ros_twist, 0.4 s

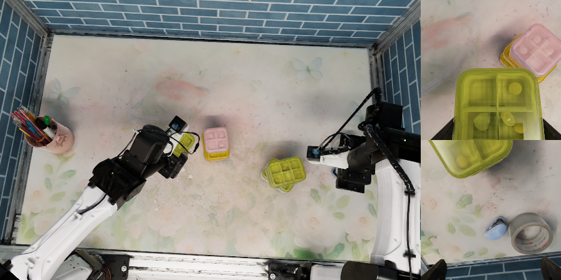R 302 -363 172, -2 0 -100, 99 -15 -2, 88. L 335 78 156, 47 -33 -82, -58 -81 0, 70. Camera 174 -27 948, 23 1 -97, 5 -100 0

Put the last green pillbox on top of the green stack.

right_twist: {linear: {x: -0.055, y: -0.090, z: -0.016}, angular: {x: 0.00, y: -0.04, z: -0.35}}
right_gripper: {position: 0.089}
left_twist: {linear: {x: -0.021, y: -0.117, z: 0.025}, angular: {x: -0.04, y: -0.04, z: -0.32}}
left_gripper: {position: 0.066}
